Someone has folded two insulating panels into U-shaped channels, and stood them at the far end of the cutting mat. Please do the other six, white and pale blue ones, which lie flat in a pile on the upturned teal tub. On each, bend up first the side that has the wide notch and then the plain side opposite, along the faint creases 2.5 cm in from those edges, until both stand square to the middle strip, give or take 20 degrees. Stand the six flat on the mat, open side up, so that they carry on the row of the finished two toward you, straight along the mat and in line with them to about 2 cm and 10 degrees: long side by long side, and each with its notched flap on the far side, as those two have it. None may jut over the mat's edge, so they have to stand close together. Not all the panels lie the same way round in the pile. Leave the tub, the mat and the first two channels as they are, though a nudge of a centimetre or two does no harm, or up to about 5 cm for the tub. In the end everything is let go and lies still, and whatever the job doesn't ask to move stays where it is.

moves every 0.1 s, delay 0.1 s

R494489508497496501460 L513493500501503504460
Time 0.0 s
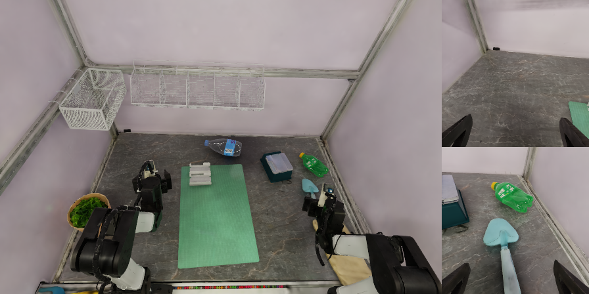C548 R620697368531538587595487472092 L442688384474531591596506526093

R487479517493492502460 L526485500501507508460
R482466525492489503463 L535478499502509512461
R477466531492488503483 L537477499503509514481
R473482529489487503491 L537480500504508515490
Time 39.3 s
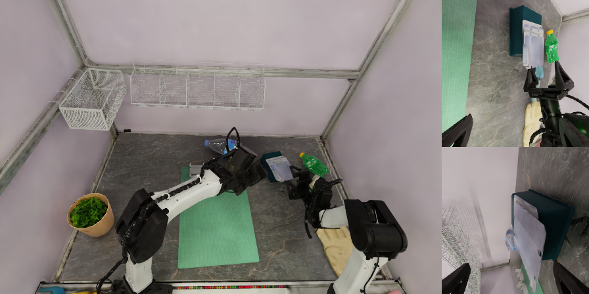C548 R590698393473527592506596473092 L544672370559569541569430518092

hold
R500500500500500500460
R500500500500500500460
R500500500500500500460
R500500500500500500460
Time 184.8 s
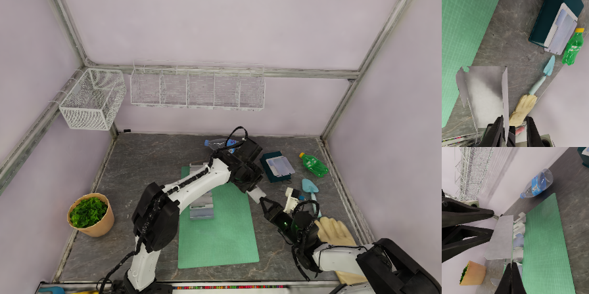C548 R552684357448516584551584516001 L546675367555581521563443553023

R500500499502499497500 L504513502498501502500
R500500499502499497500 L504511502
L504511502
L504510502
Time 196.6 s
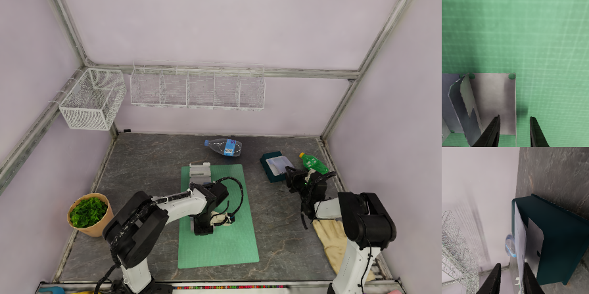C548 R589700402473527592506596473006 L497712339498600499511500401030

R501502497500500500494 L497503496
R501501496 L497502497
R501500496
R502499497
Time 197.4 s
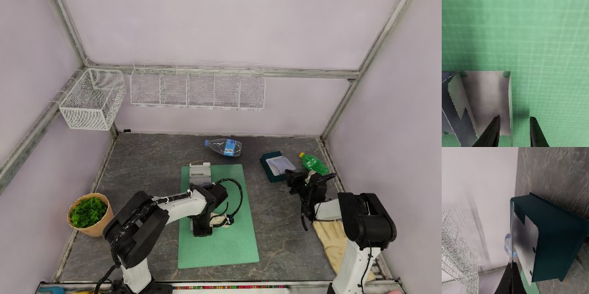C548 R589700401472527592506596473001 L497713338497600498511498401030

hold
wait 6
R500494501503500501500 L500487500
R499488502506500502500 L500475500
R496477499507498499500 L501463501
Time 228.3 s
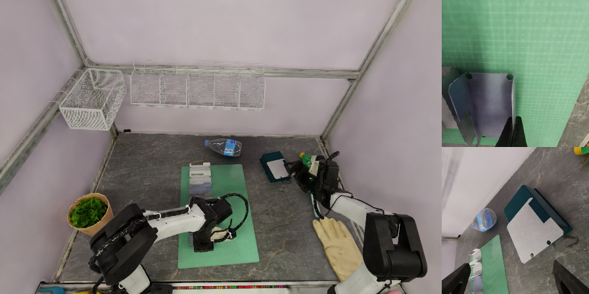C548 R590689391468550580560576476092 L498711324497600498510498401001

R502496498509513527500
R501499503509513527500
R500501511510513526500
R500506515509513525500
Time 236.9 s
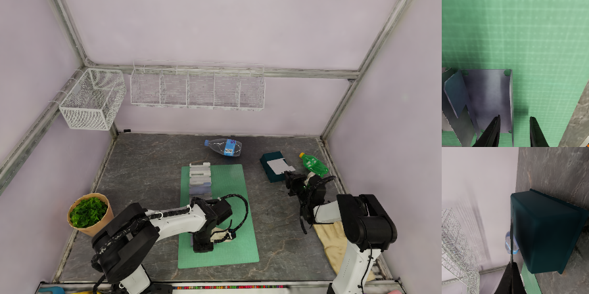C548 R587699399473525593505597476001 L498710325497600497510498401030

R490470492508489495500 L506453504502503494540
R489473487508488493500 L509457505501505491540
R485484482506487492500 L512461507501508488540
R483493480505487491500 L516462509502510486524
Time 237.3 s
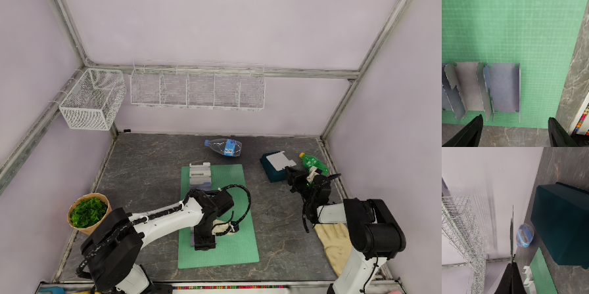C548 R584688396464517592511598487001 L500698327503600499508499400078

R482497479504487491500 L520462510503512484514
R480496478505487491500 L523461512504513483500
R479495477506487491500 L525461513504513482500
R479496477507486491500 L527462514505514482500
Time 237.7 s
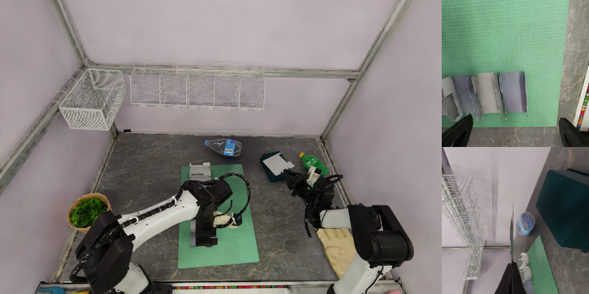C548 R580686390456516588519598492001 L505690331516599500499500400092

R476497476507485490500 L528463515506514481500
R475497476508485490500 L530464516507515481500
R475496476509485491500 L532466518508516481500
R475498476508486491500 L535467520509516480500
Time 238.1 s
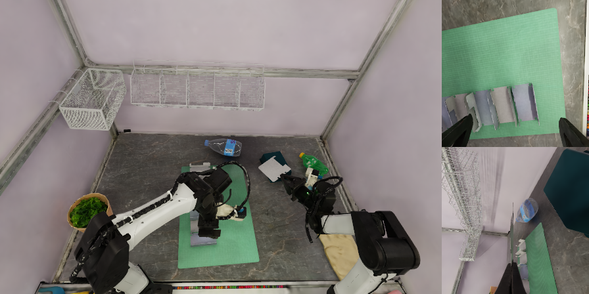C548 R574684383446515583527596501001 L511682335530595501488505401092

R476499476508486491500 L537470522510517480500
R476499475508486491500 L538472523511517480500
R477499475508486491500 L540472524513517480500
R477501475508486491500 L541472525514518479500
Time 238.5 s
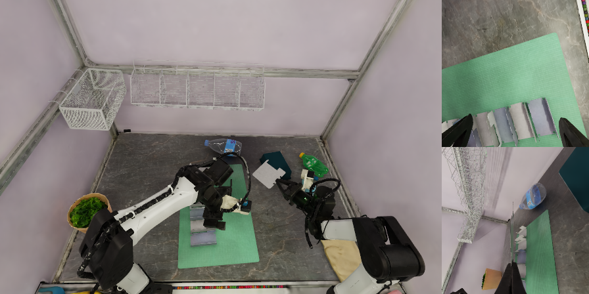C548 R568684376437514577534593511001 L519678340543590501476513404092

R476502475508485491500 L542473526516518479500
R477503475507485491500 L542473528517518479500
R478504476507486492500 L541474527517517479500
R481506478505488493500 L538474525517516480500
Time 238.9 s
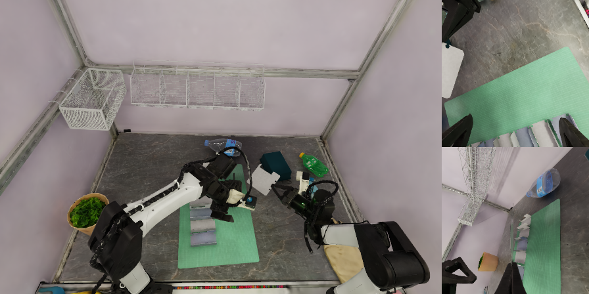C548 R562682369429512569539589524001 L529676347555583503465526410092

R483509481503490493500 L534474522516514482500
R488509487501493495500 L527475516513510485500
R490508489501493495500 L524475515512509486500
R491510490499494496500 L522477513511508487500
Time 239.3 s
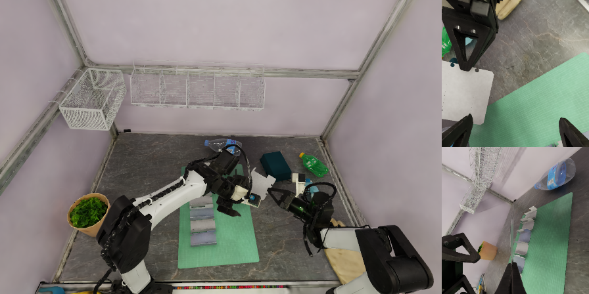C548 R559681365425512565541586532001 L534675350563577504460537416092

R491511489499494496500 L521478513511508488500
R491511489498494496500 L520479513511507488500
R491511490498495496500 L520478513510507489500
R491511490498495497500 L519478513510507489500
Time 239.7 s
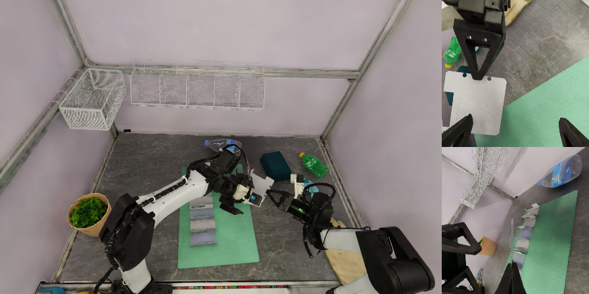C548 R557681363423512563542584535001 L537674352567574504457543420092

R491511490498495497500 L519479513510507489500
R494512492497496497500 L516479510509505490500
R495510494497497498500 L514479508508504491500
R496510495497497498500 L512479507506503492500
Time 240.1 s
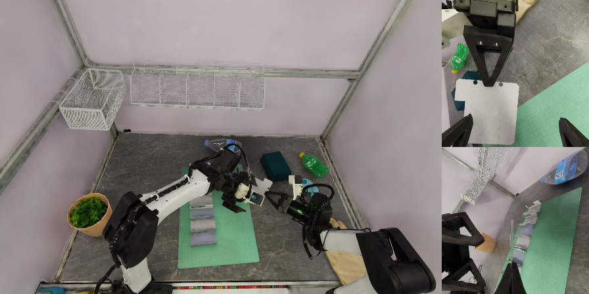C548 R556681362422512561542583537001 L539674354569572505456547423092

R496510496496497498500 L511480505505503492500
R496510496496497498500 L510480505505503492500
R497510497496498498500 L510481505505503493500
R497508497497498499500 L508483505505502494500
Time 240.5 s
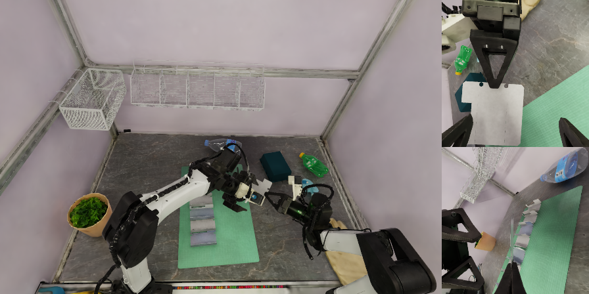C548 R555683361421514560542583536001 L541673354571570505457550425092

R498505499 L506487504504502495500
R499503500 L503493501502501497500
R499503500 L500496500
R500502501 L499498500
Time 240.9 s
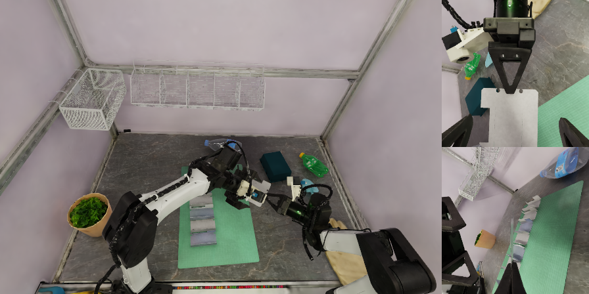C548 R555683360420515559542583536001 L542670355574566506458554427092

R500502501
R500502501
hold
hold
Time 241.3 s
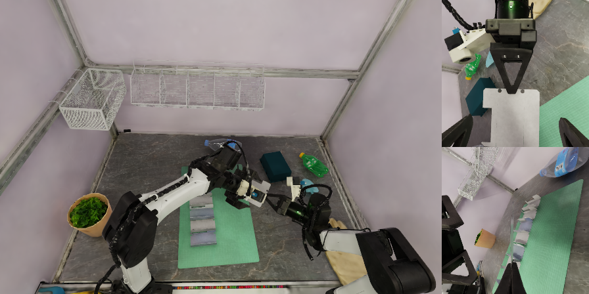C548 R555684360420516558542583535001 L542670355575566506458554427092

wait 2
R500498501
R500498501
R500498501
R500498501
R500498501
R500498501
R500498501
R500498501
R500498501
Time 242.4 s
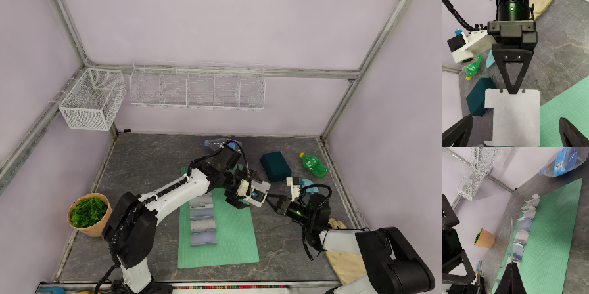C548 R555684360420516558542583535001 L542669355575566506458554427092

R500498501
hold
R500498501517498489500 L502502501
R500499501533495478500 L504503502
R500499501546493469500 L506503502
R500499501553491464500 L508504503
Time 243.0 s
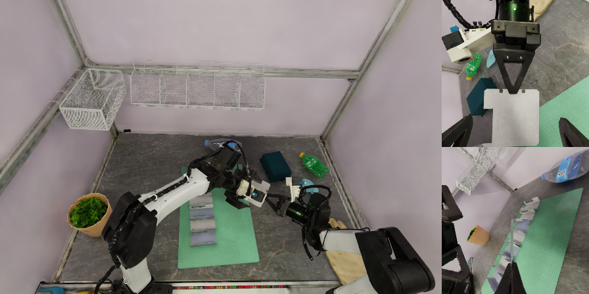C548 R555684361420515558552567553001 L542669355575566506458554427092

R500499501556491462500 L511510506
R500500501558491461500 L513517509
R500501500543493471500 L514523511
R500501500527496481500 L514526511
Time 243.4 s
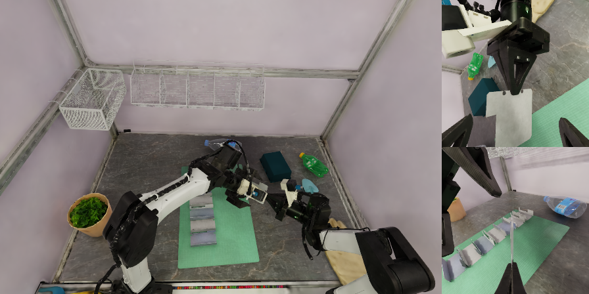C548 R555682362420513558560511580001 L543670357575566506458554427092

R501502500514498489500 L513522510
R501502499507499494500 L512518508
R500503499503500496500 L511518506
R500503499 L510519505
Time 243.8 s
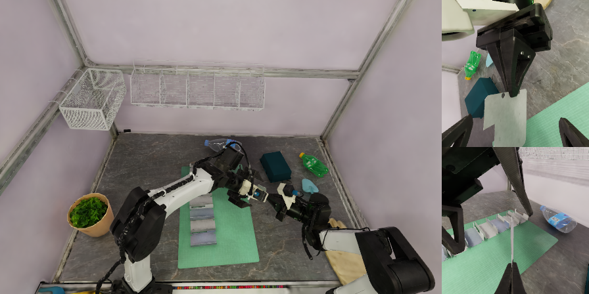C548 R555681362420513558558495581001 L545674359575566507459555428092

R500503499500500499500 L510521504
R501502500 L509523502
R501503500 L508523501498499502500
R501502500496501502500 L506521500497499502500
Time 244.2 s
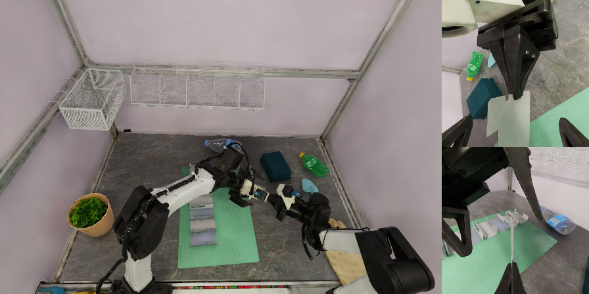C548 R555681362419513558558493582001 L547674360576564508459557428092

R501502500492502504500 L505521499497499503500
R501502500477504514500 L504521499497499503475
R501502500463506524500 L504521499497498503475
R501502499452508532500 L504521499497498503486
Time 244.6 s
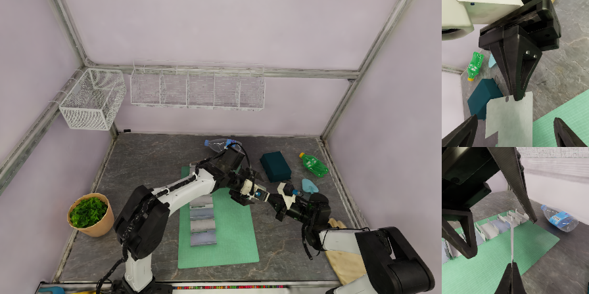C548 R555681362420513558559510580001 L547675360576564508459557429068

R501502500446509536500 L503518498497499503500
R501501500444510538500 L501513497497499503500
R501500500443510539500 L499511495496500503500
R501500500458507528500 L498508495497500502500
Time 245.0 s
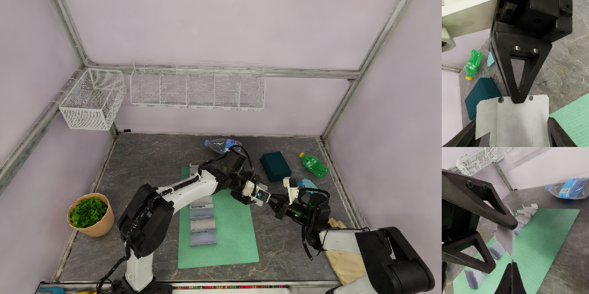C548 R555684361420515558552566555001 L548678361575565508460556428067

R501499500474505518500 L498505497
R501499500486503509500 L498500499
R501499500493502505500 L500496501
R501499500496501503500 L500496501
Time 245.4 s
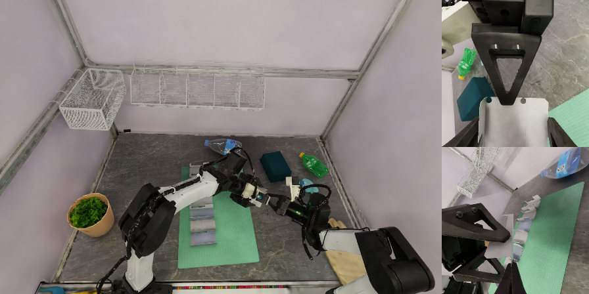C548 R555684361420516558543582538001 L548681360574567507459553426067

R501499500498501502500 L500496501
L500496501
L500496501
L500496501
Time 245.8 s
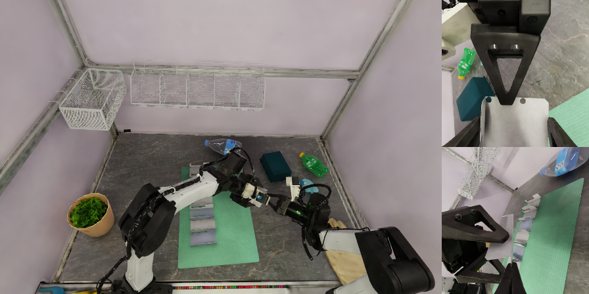C548 R555684360420516558542584535001 L548681360574567507458553426067

L500496501
L500496501
L500496501
L501496501
L501496500
L501496500
L501496501
L501496501
L501496501
L501496501
L501497501
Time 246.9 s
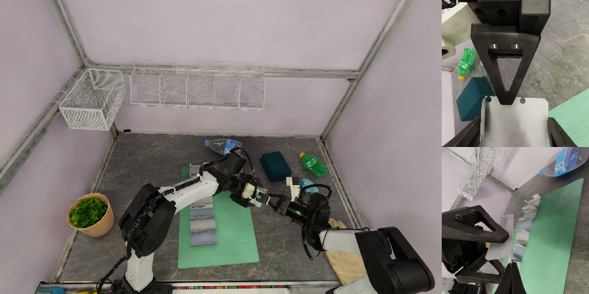C548 R555684361420516558542584535001 L548681360574567507458553426067

L501497500
L501497500
L501497501
L500497501
L500497501
L500498500
L501498500
R500500500499500501500 L501497501500501500526
R500501500498500501500 L502497502500500500526
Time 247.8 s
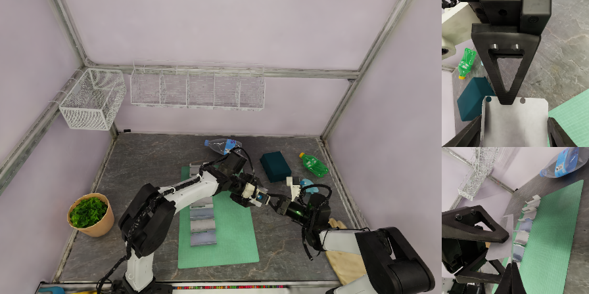C548 R555684361420515559542583536001 L548680360574567507459554426078

R499501499488501507500 L501498502500500500514
R499502499479503513500 L500502499
R500502500462506525500 L499504499
R500503500448508534500 L499504499
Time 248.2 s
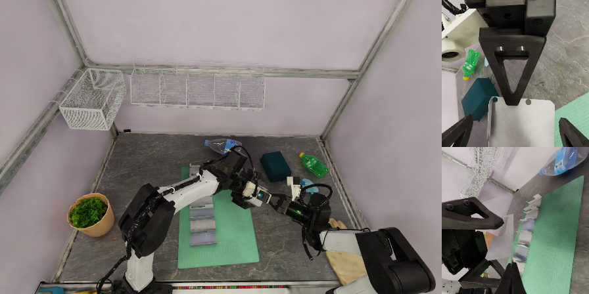C548 R555683360420515559534591524001 L549678360575566508459555427092

R500504500438509541500 L499505499
R500504500433510544500 L499504499
R500504500446508535500 L499504499
R499504500461506525500 L499504499
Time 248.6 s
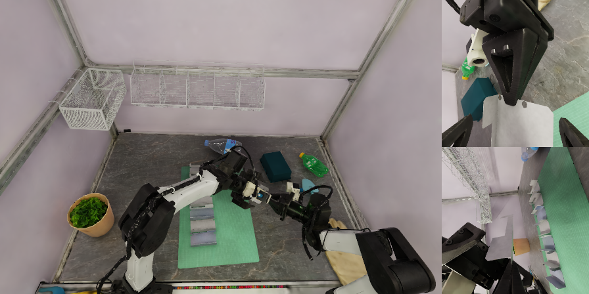C548 R554684359420516558497595469001 L548679360575566507459554427092

R499504500475503516500 L500503499
R500504500483502510500 L500503499
R500504500489501506500 L495504503499501500460
R499504500493501503500 L490505506499500500460
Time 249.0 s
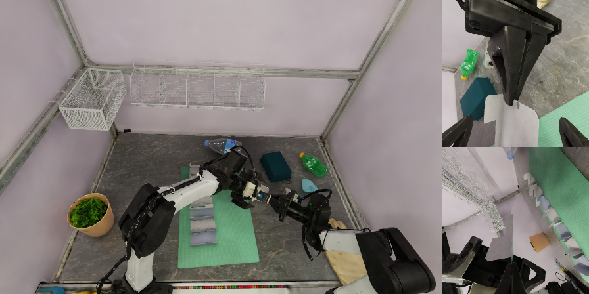C548 R553683359420516558484587453001 L548679360575566507459554427074

R499504500495500502500 L488506507500501500477
R500504500496500501500 L489506506
R500504500497500501500 L491507503
R500504500 L491508501
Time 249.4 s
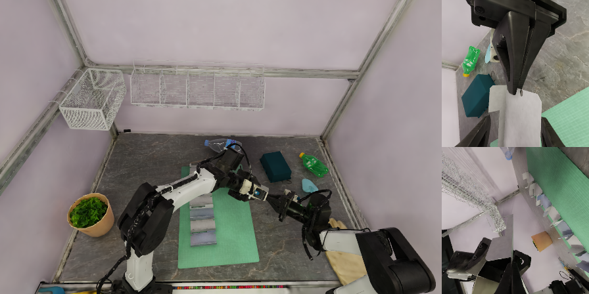C548 R553683359420516558482585451001 L546679363575566508460555427051

R499503500 L490509502
R500504500 L488510503
R500503500 L488510502
R500503500 L490511500
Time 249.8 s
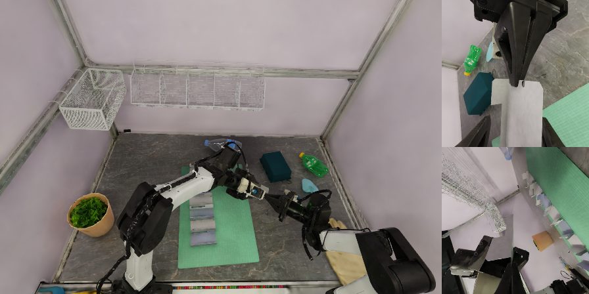C548 R553683359420516558481585450001 L544678364575565508460555427051

R500503500 L493511498
R500503500 L495510497498501502500
R500502500 L495510496498501502500
L496510496
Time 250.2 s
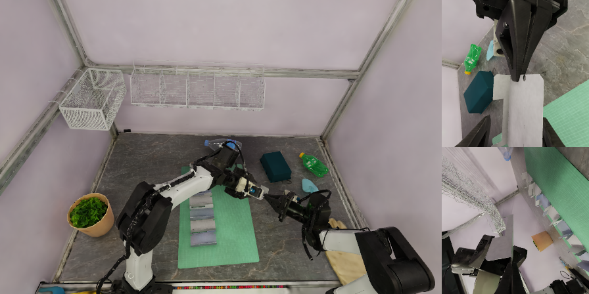C548 R553684359420517557482585450001 L543679365575565508460555427051

L496509497
L496508498
L497506499
L498504499
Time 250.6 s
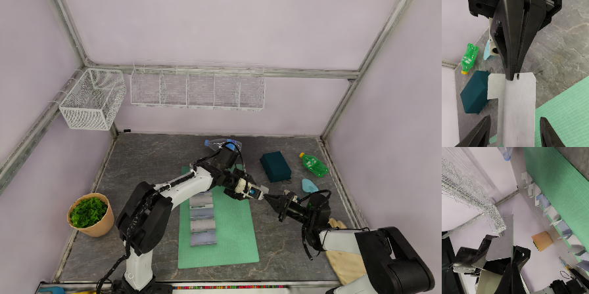C548 R553684359420517557482585450001 L542680364575566507459554427051

L500503499
L500503499
hold
hold
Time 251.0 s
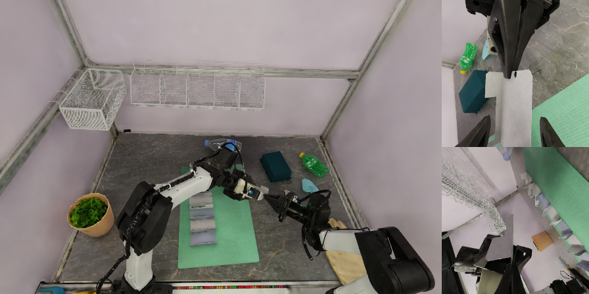C548 R553684359420517557482584450001 L542681364574567507458554427051

L501501500500500500474
R500500500499500500500 L501500500500500500474
R500500500504499497500 L501501500500500500487
R500500500509498494500
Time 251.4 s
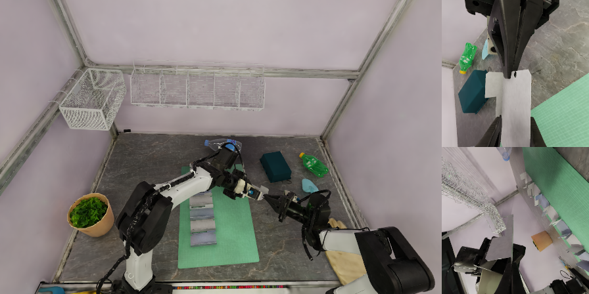C548 R553685358420517557482584449001 L542681364574567506458554427026

R499498500526495482500
R499498500541493473500
R499498500552491465500
R500498501558490461500
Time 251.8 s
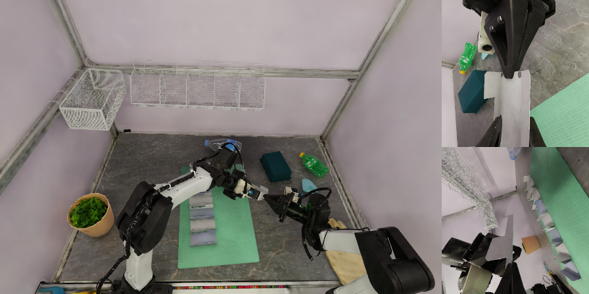C548 R554685359420517557503597475001 L542681364574567506458553427026

R500497501561490459500
R500497501562490459500
R500497501547492469500 L501497501
R501498501531495480500 L501496502
